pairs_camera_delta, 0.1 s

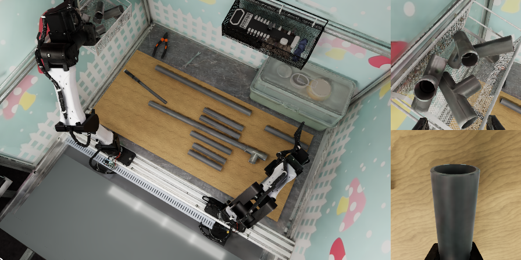R 348 207 1140, 2 31 95, 65 72 -25, 27. L -398 -369 915, -7 -61 79, 100 -2 7, 48. Camera 1206, 0 -32 -95

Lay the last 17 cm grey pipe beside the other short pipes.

R: position x=-19 y=-10 z=-29 rotation rx=+0.0 ry=-2.7 rz=-6.6 grip=-27 | L: position x=+30 y=+14 z=+0 rotation rx=+1.0 ry=-1.2 rz=+8.9 grip=-1
